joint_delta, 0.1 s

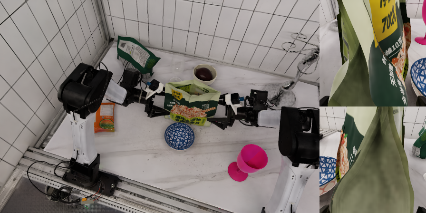R joints 10 128 69 11 -84 -50, 384 -63 86, -11 99 -8, 99 11 4, 90. L joints -5 114 48 26 75 40, 359 112 90, 12 -98 -16, -99 -12 -3, 90. Camera -120 6 808, 53 16 -84, 30 -95 1

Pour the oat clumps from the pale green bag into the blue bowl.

R504514469596501586496 L494510482535483463496
